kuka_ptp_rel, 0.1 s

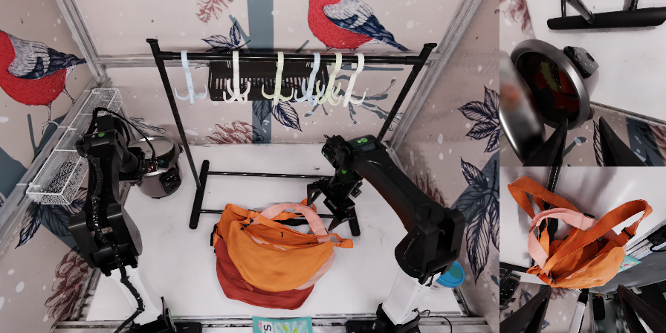R joints 20 104 103 -94 -21 79, 273 -140 193, -19 32 -93, -87 -49 1, 89. L joints 18 109 111 -69 8 107, 430 418 204, 40 0 -92, -92 -1 -40, 40. Camera -131 62 882, 65 0 -76, -1 -100 -1

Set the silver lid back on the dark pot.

R: PTP_REL {A1 -0.03, A2 0.09, A3 0.15, A4 -0.07, A5 0.00, A6 -0.04}
R: GRIP(89.7)
L: PTP_REL {A1 -0.05, A2 -0.28, A3 -0.74, A4 0.42, A5 -0.02, A6 -0.05}
L: GRIP(39.9)
